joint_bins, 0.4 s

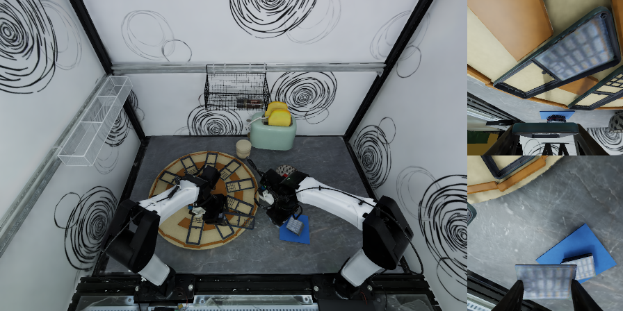R joints 43 95 69 -64 -1 2, 218 -105 102, 2 1 -100, 64 -77 0, 51. L joints -29 91 57 -48 27 -110, 228 104 89, -8 -47 -88, 99 -16 -1, 54. Camera -123 66 885, 64 0 -77, 0 -100 0

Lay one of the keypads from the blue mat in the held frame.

141 139 146 122 128 196 123 128 128 128 128 128 128 115
